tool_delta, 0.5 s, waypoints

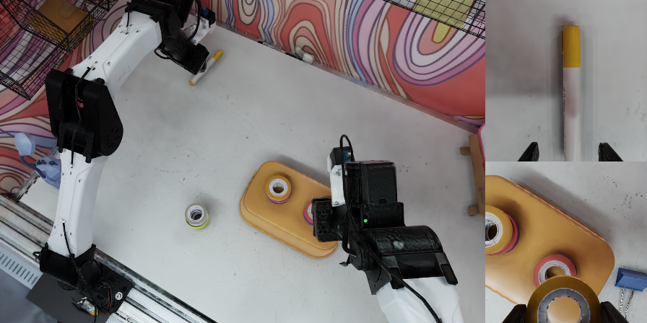R 160 586 136, -3 91 42, 100 0 8, 54. L -131 688 551, 21 94 28, 81 0 -59, 42. Camera 742, -1 93 37, 100 1 0

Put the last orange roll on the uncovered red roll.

R500497507500500499490 L502500498501500500499
